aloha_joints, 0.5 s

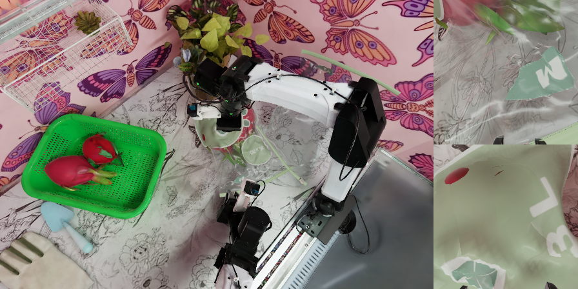R joints 7 108 90 -66 4 -35, 376 -269 114, 11 -5 -99, 66 -74 11, 50. L joints -72 117 56 23 -26 6, 224 -132 30, 65 -52 -56, -75 -55 -37, 19. Camera 163 7 749, 27 -29 -92, -73 -69 1
[-1.259, 2.043, 0.971, 0.393, -0.462, 0.110, 0.21, 0.124, 1.891, 1.571, -1.155, 0.075, -0.613, 0.55]

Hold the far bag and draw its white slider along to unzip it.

[-1.304, 2.049, 1.005, 0.382, -0.372, 0.134, 0.17, 0.126, 1.933, 1.526, -1.164, 0.049, -0.599, 0.55]
